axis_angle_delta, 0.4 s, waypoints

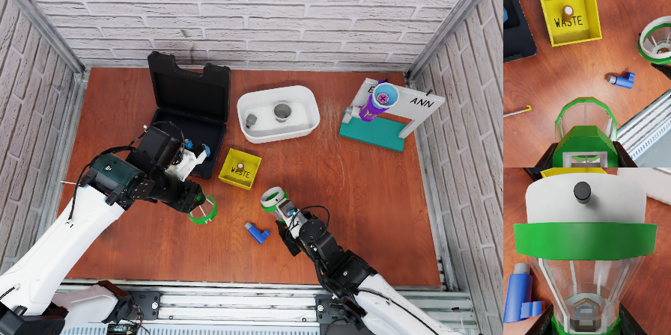R 224 -127 82, 63 43 -65, 62 -78 7, 44. L 251 106 204, 8 -39 -92, -46 -83 31, 43. Camera 67 -30 911, 34 0 -94, 2 -100 1

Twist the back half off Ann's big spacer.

right position: 0.0 0.0 0.0; rotation: -0.20 0.42 0.89 0.1; gripper: 0.0
left position: -2.1 -1.8 -6.7; rotation: 0.49 -0.87 0.01 19.4; gripper: 0.0
